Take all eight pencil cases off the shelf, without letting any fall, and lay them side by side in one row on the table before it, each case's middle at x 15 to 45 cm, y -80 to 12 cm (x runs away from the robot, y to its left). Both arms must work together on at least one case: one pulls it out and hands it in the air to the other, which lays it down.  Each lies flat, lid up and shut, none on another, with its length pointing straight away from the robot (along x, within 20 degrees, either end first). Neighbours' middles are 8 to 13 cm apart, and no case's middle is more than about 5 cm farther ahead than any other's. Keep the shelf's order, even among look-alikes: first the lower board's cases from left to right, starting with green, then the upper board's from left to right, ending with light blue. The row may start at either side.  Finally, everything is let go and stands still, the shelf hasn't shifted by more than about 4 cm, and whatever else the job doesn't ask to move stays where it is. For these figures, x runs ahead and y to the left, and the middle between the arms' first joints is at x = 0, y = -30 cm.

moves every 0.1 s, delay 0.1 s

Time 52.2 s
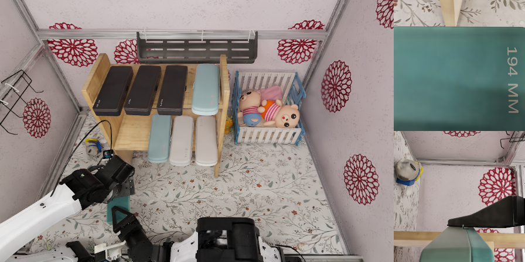C551 R433682315433501574498400500067 L429684340489585551598500520069

R500501500500500500522 L501498501
R500501500500500500509 L501498501
L500498501
hold
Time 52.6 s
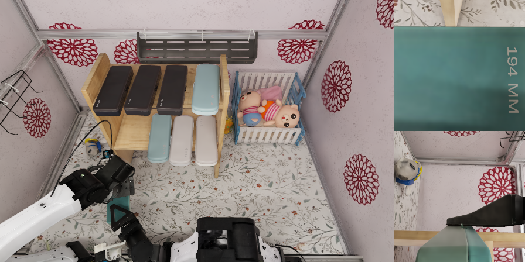C551 R433682316433501574498400500091 L429684340489585551598500520069

hold
L494498503
L488498506
L481497509500501500490
L479498509499503500490
L481497509498507500490
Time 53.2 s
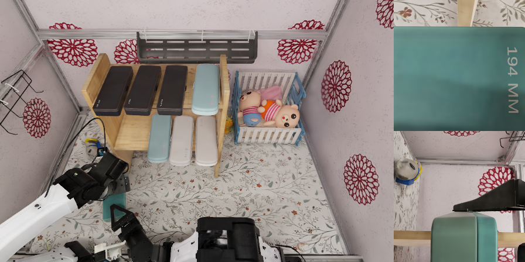C551 R433682316433501574498400500091 L424682342488584552597500523069

L484496508498510500490
R509500504 L487497506498512499490
R518500507500501500500 L489497505499513499490
R526497511500504500500 L488504502499513498490
